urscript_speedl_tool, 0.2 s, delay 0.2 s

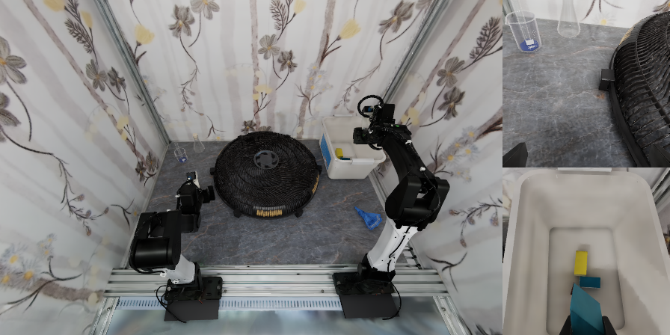R 462 625 666, 10 72 69, 100 -7 -7, 20. L -245 779 514, -5 42 91, 99 -7 8, 94. Camera 870, -1 78 62, 100 2 0

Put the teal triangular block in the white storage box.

speedl(in_tool([0.000, 0.000, 0.000, 0.00, 0.00, 0.00]), a=5) # right
rq_move(255) # right
speedl(in_tool([0.000, 0.000, 0.000, 0.00, 0.00, 0.00]), a=5) # left
rq_move(10) # left
